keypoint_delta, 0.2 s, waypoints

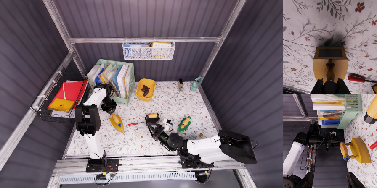R 51 699 307, -71 5 70, 5 100 -3, 46. L -230 780 451, 9 99 -14, 82 1 57, 21. Camera 883, 0 78 63, 100 0 0

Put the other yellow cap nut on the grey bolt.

R547512495492550501525553490 L500500500491500494509500506
